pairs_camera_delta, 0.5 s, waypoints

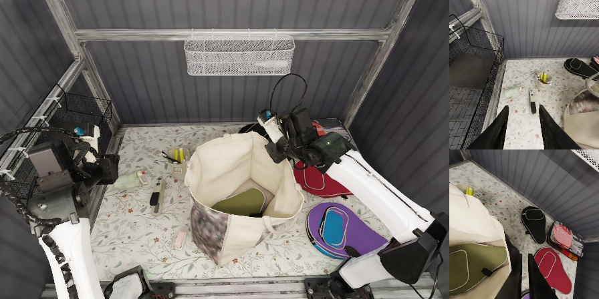R 151 -24 753, -22 -13 97, 81 -58 11, 11. L -314 25 640, -2 -32 95, 100 -2 1, 45. Camera 865, 0 -64 -77

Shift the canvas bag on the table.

R: position x=+36 y=+10 z=-4 rotation rx=-0.9 ry=+0.3 rz=+0.5 grip=-11 | L: rotation rx=+0.1 ry=+0.1 rz=+0.3 grip=+1
